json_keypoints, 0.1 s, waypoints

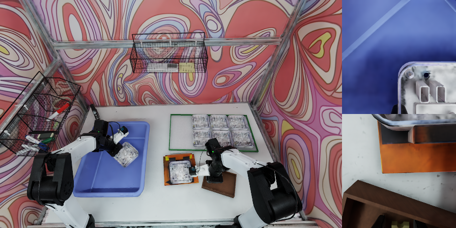R 233 -211 19, 0 15 -99, 100 0 0, 27. L 392 248 55, 37 -25 -90, -66 -75 -6, 2. Camera -100 -44 873, 66 1 -75, -1 -100 -3
{"right": {"points": [233.1, -229.0, 138.0, 209.4, -211.4, 19.3, 256.6, -211.5, 19.2]}, "left": {"points": [347.9, 278.6, 162.6, 384.8, 240.3, 54.5, 399.3, 256.7, 55.8]}}

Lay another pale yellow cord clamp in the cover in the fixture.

{"right": {"points": [233.3, -229.2, 137.9, 209.5, -211.2, 19.3, 257.4, -211.4, 19.3]}, "left": {"points": [363.5, 294.0, 176.9, 380.6, 241.3, 70.0, 399.5, 247.4, 71.9]}}
